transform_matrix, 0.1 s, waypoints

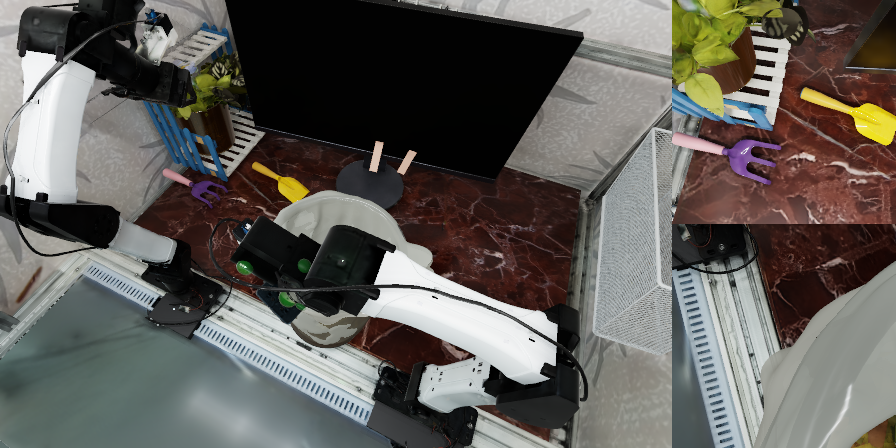R 17 -7 272, 20 48 -86, 96 -27 7, 11. L 234 355 379, 59 13 -80, 20 -98 -1, 69. Camera -172 -191 811, 51 25 -82, 43 -90 0
right matrix: 0.197 0.960 0.198 0.017 0.837 -0.270 0.476 -0.007 0.510 0.072 -0.857 0.272; gripper: 0.011
left matrix: 0.781 0.204 0.590 0.234 0.159 -0.979 0.129 0.355 0.604 -0.007 -0.797 0.379; gripper: 0.069

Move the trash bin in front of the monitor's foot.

right matrix: 0.150 0.962 0.227 0.036 0.860 -0.240 0.450 0.012 0.487 0.128 -0.864 0.271; gripper: 0.004
left matrix: 0.780 0.209 0.589 0.233 0.160 -0.978 0.135 0.355 0.605 -0.011 -0.797 0.379; gripper: 0.070
